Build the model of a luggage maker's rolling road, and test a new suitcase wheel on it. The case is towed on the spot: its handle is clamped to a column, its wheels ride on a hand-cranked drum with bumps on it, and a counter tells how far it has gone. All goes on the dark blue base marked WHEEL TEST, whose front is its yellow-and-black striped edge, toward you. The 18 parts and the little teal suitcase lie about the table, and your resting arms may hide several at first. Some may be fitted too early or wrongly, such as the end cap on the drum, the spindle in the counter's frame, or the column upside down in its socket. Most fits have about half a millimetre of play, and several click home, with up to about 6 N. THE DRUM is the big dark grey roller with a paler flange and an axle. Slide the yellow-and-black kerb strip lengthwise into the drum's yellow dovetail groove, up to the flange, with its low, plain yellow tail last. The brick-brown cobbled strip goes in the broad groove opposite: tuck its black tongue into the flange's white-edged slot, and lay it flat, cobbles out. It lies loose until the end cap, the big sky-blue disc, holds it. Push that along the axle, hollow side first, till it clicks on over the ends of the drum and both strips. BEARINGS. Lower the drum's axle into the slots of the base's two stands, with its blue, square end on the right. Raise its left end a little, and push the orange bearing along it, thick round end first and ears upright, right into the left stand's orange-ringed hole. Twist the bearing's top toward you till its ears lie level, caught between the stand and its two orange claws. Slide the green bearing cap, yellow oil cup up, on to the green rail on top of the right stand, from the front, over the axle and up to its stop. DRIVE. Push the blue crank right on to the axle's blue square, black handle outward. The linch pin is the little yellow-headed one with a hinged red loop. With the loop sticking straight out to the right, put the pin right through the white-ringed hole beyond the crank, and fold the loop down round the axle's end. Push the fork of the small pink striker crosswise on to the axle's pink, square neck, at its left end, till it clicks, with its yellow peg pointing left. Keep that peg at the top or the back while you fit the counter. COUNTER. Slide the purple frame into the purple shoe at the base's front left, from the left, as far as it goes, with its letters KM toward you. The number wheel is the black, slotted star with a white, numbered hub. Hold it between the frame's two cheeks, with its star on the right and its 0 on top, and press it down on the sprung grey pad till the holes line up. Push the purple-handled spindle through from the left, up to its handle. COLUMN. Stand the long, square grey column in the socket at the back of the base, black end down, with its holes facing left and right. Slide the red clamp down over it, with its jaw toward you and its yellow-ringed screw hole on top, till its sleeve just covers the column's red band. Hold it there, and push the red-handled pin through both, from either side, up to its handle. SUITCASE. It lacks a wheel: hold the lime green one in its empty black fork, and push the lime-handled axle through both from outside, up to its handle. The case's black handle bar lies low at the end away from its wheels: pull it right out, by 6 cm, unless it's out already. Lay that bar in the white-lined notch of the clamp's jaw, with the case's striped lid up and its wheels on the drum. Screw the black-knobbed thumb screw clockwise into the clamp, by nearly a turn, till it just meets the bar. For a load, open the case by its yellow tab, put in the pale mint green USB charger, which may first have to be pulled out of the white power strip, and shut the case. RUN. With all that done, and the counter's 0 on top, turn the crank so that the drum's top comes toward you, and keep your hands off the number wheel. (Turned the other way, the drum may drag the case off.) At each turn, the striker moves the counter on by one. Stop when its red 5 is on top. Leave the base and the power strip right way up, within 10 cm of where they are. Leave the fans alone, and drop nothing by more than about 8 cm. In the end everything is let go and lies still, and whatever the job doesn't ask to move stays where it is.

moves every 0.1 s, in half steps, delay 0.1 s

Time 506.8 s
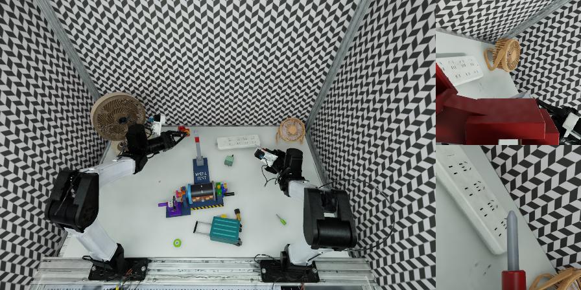C551 R553684387466534588548426547013 L465659388584512553538417459041

R435450536533472481490 L530374447523528466490
R427450536537470480490 L533374438521532464490
R440456530532476483490 L526394447520526473490
R434454529534474483490 L540406459521522479490
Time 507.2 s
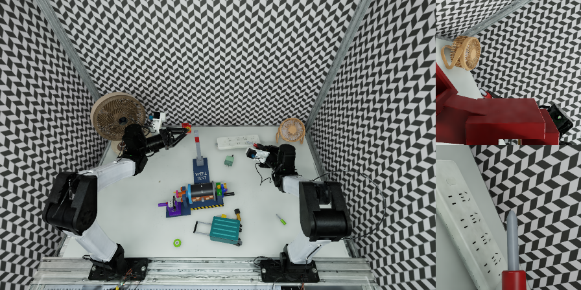C551 R543681392457528586535417544013 L469648383590498544520412456041

R430450529537472480490 L553418474522518482490
R439456526532478485490 L544430483522514486490
R430458521534476485490 L532454495522508488490
R426458518538474482490 L517486507521502493490
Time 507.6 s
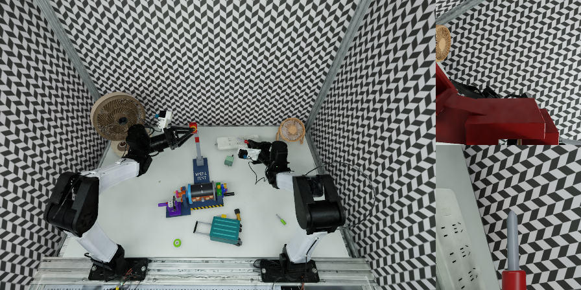C551 R534678395449521583524410537013 L476642378593492536510412455041

R438462518532478487490 L511494508519500493490
R429460515536476486490 L509500505519502495490
R427458513538476486490 L506498501519502495490
R435462512534480487490 L504492501519500495490
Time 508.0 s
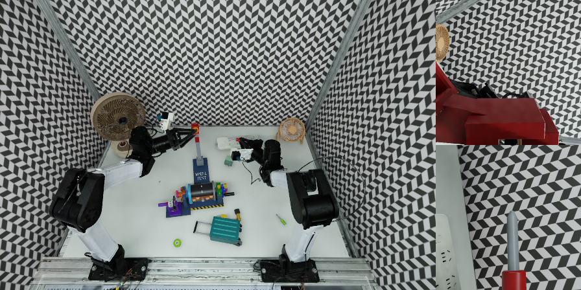C551 R524676396441515579514405528013 L478646379593491536509412454041

R436464508535480489490 L504488499517500495490
R444466505533482489490 L504486499516500496490
R446468506531484491490 L504484501514500496490
R450470504529486491490 L504484501514500496490
